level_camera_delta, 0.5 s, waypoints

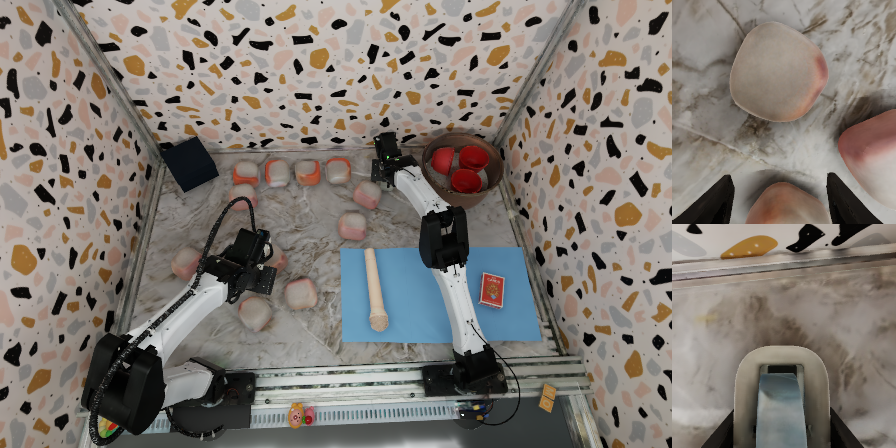R 172 950 726, 7 81 59, 100 -2 -9, 55. L -190 894 341, 8 94 34, 97 0 -23, 60. Camera 978, 1 87 49, 100 -1 0

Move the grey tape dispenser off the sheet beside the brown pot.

R497497515508499502490 L500500501499500499499
